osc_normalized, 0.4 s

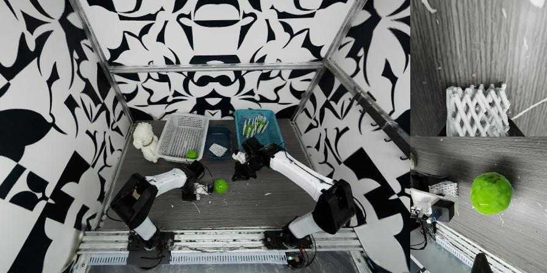R 227 -72 156, -8 54 -84, 11 -83 -54, 0. L 202 135 13, 0 -6 -100, -100 -2 0, 42. Camera -127 63 907, 63 0 -78, -1 -100 0

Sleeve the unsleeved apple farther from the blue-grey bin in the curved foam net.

[0.002, 0.001, 0.002, 0.000, 0.000, 0.000, 1.00, -0.006, 0.058, -0.004, 0.158, -0.002, -0.011, 0.09]
